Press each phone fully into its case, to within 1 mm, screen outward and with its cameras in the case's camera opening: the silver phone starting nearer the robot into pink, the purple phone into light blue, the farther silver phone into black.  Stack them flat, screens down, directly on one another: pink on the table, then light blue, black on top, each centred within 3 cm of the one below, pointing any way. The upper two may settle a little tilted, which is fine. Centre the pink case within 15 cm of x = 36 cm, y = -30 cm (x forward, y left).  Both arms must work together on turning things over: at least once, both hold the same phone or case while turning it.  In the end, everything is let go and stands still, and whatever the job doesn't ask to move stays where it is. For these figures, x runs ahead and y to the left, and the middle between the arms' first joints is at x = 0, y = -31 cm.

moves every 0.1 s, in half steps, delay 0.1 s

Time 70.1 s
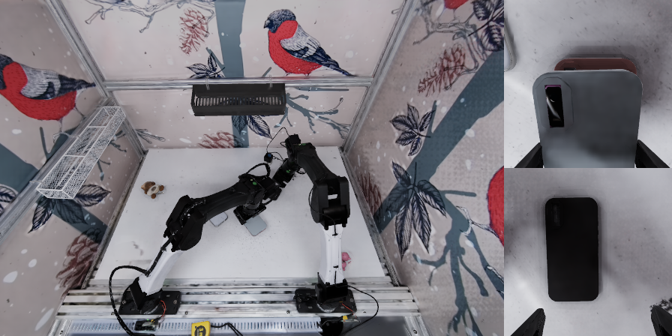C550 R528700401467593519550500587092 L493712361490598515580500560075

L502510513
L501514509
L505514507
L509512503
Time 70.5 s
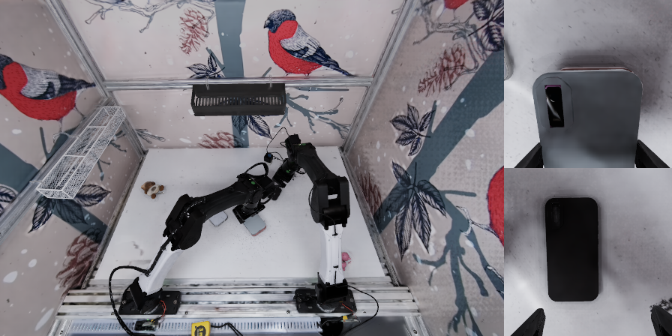C550 R528700401467593519550500587092 L492714362490598515581499559075

L512508504
L512504504
L509504503
L508502502
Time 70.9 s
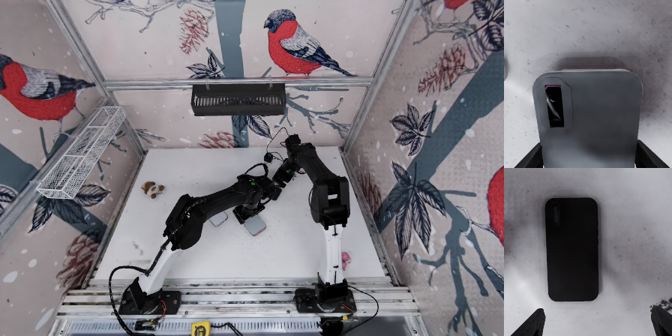C550 R528700401467593519550500587092 L492715362490598515581499559075

L508502502
L507500500
L506500498
L504500499
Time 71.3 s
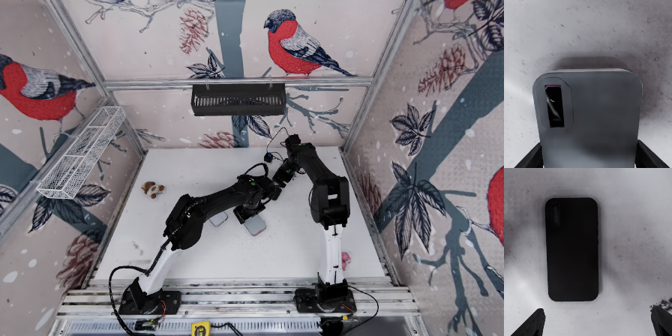C550 R528700401467593519550500587092 L493715363491598515581498558075

hold
hold
hold
R483506500 L500500500501500502514
